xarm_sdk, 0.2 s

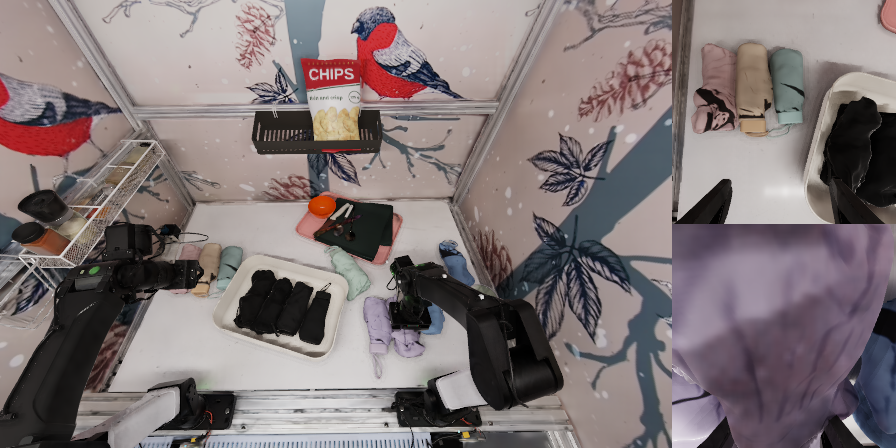R 188 -255 31, -17 -1 -99, -1 -100 1, 45. L 278 333 212, 52 0 -85, 0 -100 0, 67. Camera -53 -56 797, 64 0 -77, -1 -100 -1
right.set_servo_cartesian([187.6, -255.1, 31.4, 179.5, 9.9, -0.8])
right.set_gripper_position(427)
left.set_servo_cartesian([277.9, 333.2, 212.3, -179.7, -31.5, -0.4])
left.set_gripper_position(642)

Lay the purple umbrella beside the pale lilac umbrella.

right.set_servo_cartesian([187.5, -254.3, 30.2, 179.6, 10.0, -0.8])
right.set_gripper_position(399)
left.set_gripper_position(652)
